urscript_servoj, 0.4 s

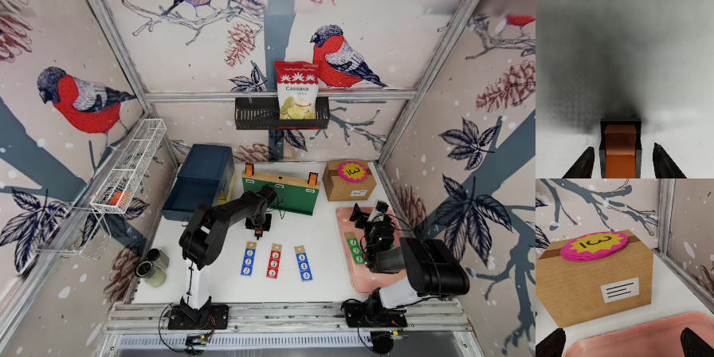R joints -4 89 11 70 8 6, 362 -353 127, 97 -20 -15, -22 -97 -9, 96. L joints -32 114 79 -48 -2 -25, 330 98 29, 10 -2 -99, -14 -99 1, 45. Camera -116 61 899, 64 0 -77, -1 -100 -1
servoj([-0.0640, 1.5473, 0.1883, 1.2240, 0.1427, 0.1093]) # right
rq_move(0) # right
servoj([-0.5666, 1.9931, 1.3736, -0.8345, -0.0262, -0.4348]) # left
rq_move(134) # left

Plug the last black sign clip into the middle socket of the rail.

servoj([-0.5617, 2.0002, 1.3325, -0.7975, -0.0249, -0.4398]) # left
rq_move(132) # left
